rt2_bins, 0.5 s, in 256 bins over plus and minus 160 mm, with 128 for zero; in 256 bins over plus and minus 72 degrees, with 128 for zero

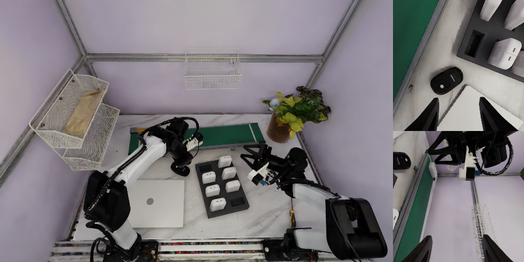R 312 -143 229, 43 90 -1, 2 0 100, 61. L 328 102 163, 23 -28 -93, -84 -54 -4, 47. Camera -119 70 887, 64 -2 -77, -2 -100 1

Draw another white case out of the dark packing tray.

0 128 128 128 128 128 128 92 108 86 109 130 130 105 125
